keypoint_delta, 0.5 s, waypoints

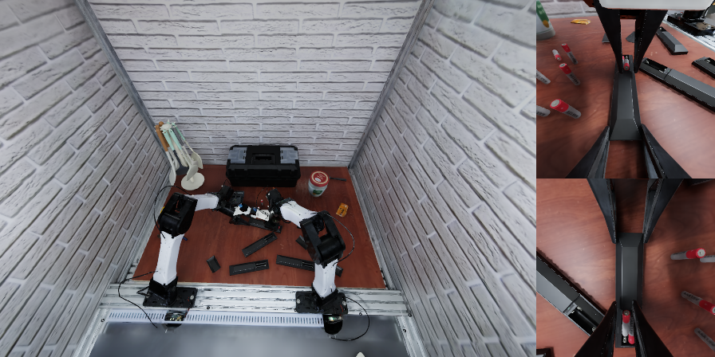R -9 895 436, -37 92 11, 25 -1 97, 20. L -105 919 470, 83 51 -23, -27 0 -96, 40. Camera 932, 0 77 64, 100 1 0

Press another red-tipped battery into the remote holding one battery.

R498500503495498507494499498 L500500500503500510497500490
